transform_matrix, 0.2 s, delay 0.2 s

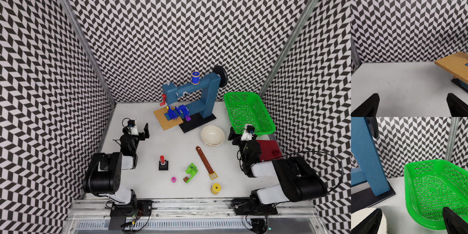R 364 -292 155, 99 -10 -10, -10 -99 -7, 90. L 405 295 164, 99 -8 -9, -8 -100 3, 90. Camera -120 72 884, 63 1 -78, -1 -100 -2
right matrix: 0.088 -0.104 0.991 0.364 -0.080 -0.992 -0.097 -0.292 0.993 -0.071 -0.095 0.155; gripper: 0.090
left matrix: 0.088 -0.082 0.993 0.405 0.025 -0.996 -0.084 0.295 0.996 0.032 -0.085 0.164; gripper: 0.090

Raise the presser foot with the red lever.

right matrix: 0.142 -0.029 0.989 0.356 -0.296 -0.955 0.015 -0.235 0.944 -0.295 -0.144 0.168
left matrix: 0.087 -0.380 0.921 0.431 0.010 -0.924 -0.382 0.261 0.996 0.042 -0.077 0.185
